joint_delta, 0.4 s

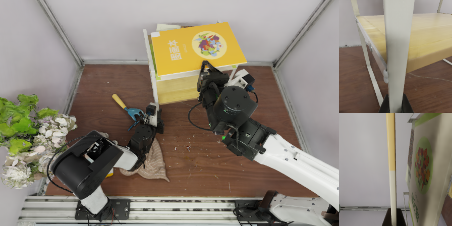R joints 50 82 72 13 43 87, 368 -47 394, 99 12 1, 1 -2 -100, 4. L joints -36 105 26 69 -19 -3, 379 103 101, 95 -28 -16, -29 -96 1, 11. Camera 9 58 769, 47 0 -88, 1 -100 1

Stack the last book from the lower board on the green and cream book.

R510483407603506485496 L501509505502501504494
